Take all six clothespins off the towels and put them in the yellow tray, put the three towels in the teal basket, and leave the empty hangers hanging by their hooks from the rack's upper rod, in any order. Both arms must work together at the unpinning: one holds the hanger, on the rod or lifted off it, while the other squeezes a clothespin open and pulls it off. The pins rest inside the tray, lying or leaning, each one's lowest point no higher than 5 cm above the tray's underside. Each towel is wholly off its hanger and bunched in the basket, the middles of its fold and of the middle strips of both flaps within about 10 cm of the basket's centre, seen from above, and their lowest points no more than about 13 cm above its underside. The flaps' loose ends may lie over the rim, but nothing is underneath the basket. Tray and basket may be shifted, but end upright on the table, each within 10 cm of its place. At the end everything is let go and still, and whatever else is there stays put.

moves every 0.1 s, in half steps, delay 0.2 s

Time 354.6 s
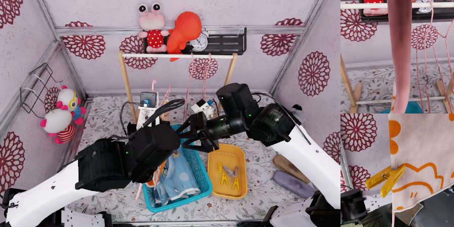C550 R504624326414551500551586494052 L490606340511526596599501488004

hold
hold
hold
hold
hold
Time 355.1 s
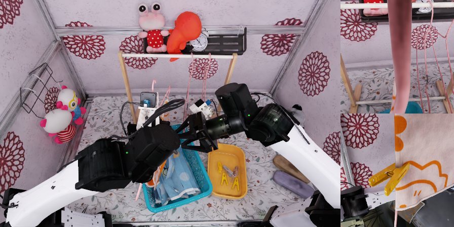C550 R503623326413549499549587494052 L490606340511526596599501488004

R490504503
R479508507
R471512509
R470512512499504498500
R475508514499506498500
R486504512500506500500
R489502513500508500500
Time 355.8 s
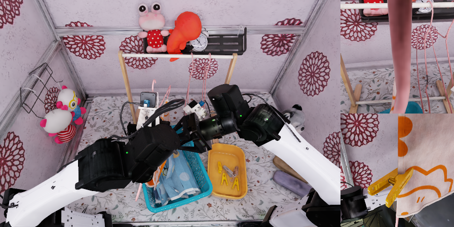C550 R498625326413550496550587495052 L490606340511526596599501488004

R489504513500508500500
R484508513499506498500
R483512514499506498500
R487510514499506498500
R492504511499506498500
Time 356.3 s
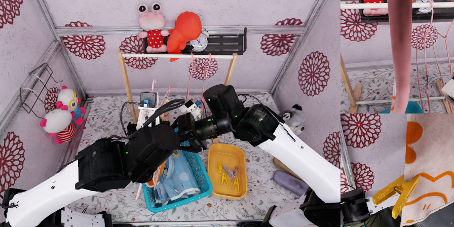C550 R495625327413549497549587495052 L490606340511526596599501488004

R499502510499506498500
R500502509499506498500
R502504508499506498500
R502504508499506498500
R501504506
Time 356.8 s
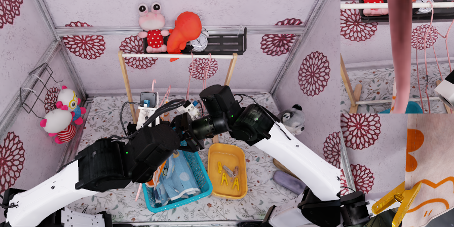C550 R494626327413549497549587495052 L490606340511526596599501488004

R500504504
R501504502
hold
hold
hold
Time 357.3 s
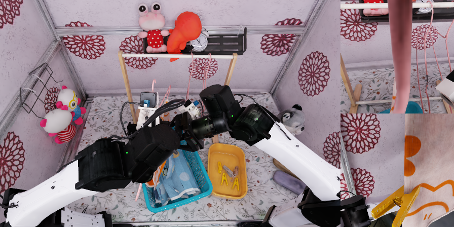C550 R494626328413549499549587493052 L490606340511526596599501488004

hold
R493508499
R485512502
R476514502
R472518507
R468522508
R469522510
